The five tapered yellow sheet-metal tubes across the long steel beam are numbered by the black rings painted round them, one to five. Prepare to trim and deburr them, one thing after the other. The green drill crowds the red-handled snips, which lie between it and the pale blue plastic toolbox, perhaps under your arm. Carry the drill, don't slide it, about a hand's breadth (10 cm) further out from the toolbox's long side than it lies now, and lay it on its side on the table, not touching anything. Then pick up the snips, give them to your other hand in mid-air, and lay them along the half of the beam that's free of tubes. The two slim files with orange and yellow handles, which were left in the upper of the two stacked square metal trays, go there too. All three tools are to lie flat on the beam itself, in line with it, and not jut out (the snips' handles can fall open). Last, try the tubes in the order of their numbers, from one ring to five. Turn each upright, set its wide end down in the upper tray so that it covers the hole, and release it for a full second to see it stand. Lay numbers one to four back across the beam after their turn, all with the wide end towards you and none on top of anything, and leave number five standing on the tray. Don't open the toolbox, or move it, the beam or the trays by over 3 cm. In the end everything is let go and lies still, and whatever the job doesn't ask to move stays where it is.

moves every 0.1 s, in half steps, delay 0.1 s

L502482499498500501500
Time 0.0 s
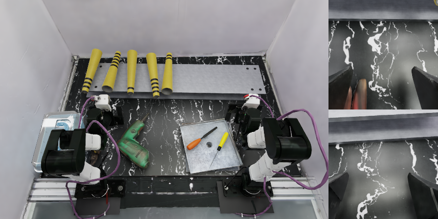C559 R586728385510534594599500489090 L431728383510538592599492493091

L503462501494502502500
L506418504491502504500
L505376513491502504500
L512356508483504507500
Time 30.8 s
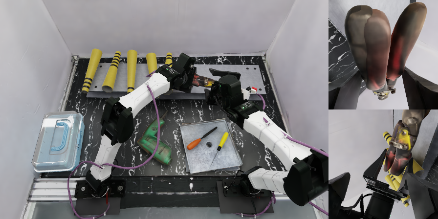C559 R542678390501546589489589455086 L527695406524573564522432570061

L506436515516498487490
L502452510511498491490
L499466503508500492490
L498478501505500496490
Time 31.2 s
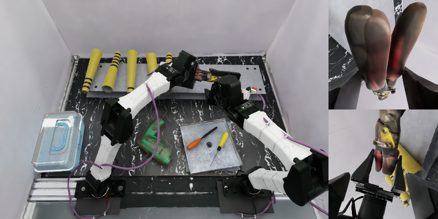C559 R542678390501546589489589455086 L528688408527567569518426565061

L498488501
L497504499
L497518499
L497520499
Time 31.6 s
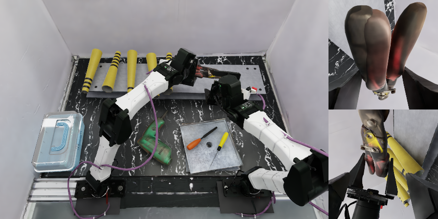C559 R542678390501546589489589455086 L529684408529564571515423562061

L497520499
L497520499
L497520499
L497520499
L497520499
L499518498
L499514498
L500512500
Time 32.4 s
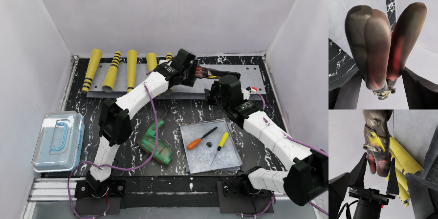C559 R542678390500546589489589455086 L528685408528565571516424563061

L500510500
L500510500
L500510500
L500510500
L502510499
L502510499
L500508500
L500508500
L500508500
L502508499
L500508500
L502506499
L500506500
L502504499
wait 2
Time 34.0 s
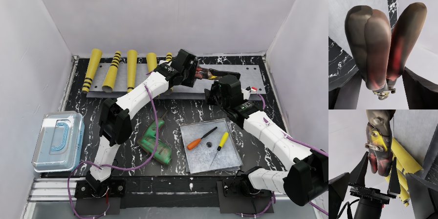C559 R542678390500546589489588455086 L528686408528565570516425564061

hold
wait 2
R500514526
R500528552
R498532559
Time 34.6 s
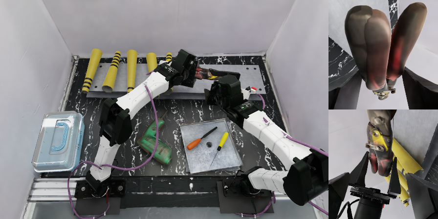C559 R542679391500546589490588454086 L528686408528566570516425564061

R500526567
R498506568509498501500
R497490562512498502500
R497486555511498500500
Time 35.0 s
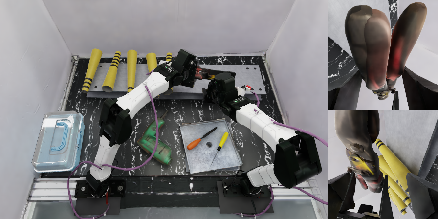C559 R542688399501550586489586450086 L528686408528566570516425564061

R497480534511496500500
R498472522511496500500
R499472513511498500500
R502474510508498499500
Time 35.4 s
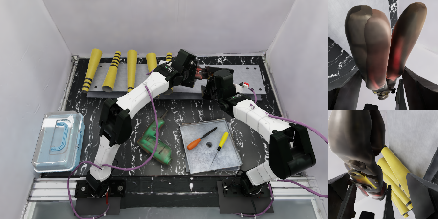C559 R541689403501549587489587451086 L528686408528566570516425564061

R502478510508498499500
R501480508506498498500
R501480508506498498500
R500484506
